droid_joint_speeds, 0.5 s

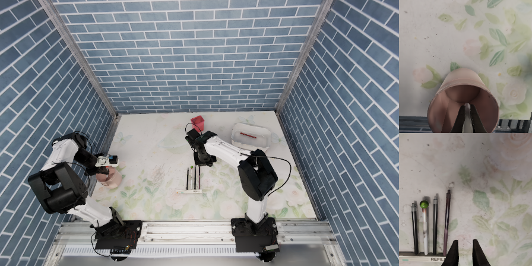R joints 40 103 79 -61 6 31, 284 -98 90, 15 -2 -99, 12 -99 4, 15. L joints 29 94 73 -78 13 114, 238 394 112, -3 -26 -96, -100 -8 6, 8. Camera -138 -86 882, 62 1 -79, -2 -100 -3

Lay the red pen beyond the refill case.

[-0.35, 0.01, 0.03, 0.05, -0.03, -0.68, 0.83, -0.02, -0.25, 0.07, -0.02, 0.05, -0.18, 0.96]
